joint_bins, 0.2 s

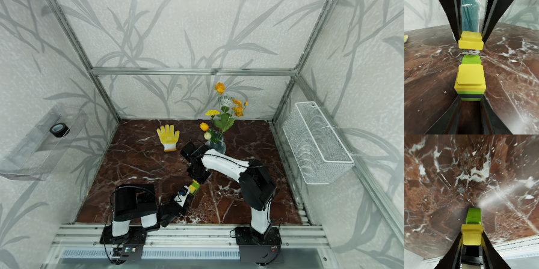R joints 47 108 83 -60 -3 84, 238 -24 86, 1 11 -99, -59 -80 -10, 30. L joints -71 114 13 74 -34 -15, 183 19 12, 73 -54 -41, -60 -80 -1, 31. Camera -120 -52 886, 64 0 -77, 1 -100 0

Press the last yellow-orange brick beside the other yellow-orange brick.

129 128 126 130 128 129 50 128 127 128 127 128 128 51
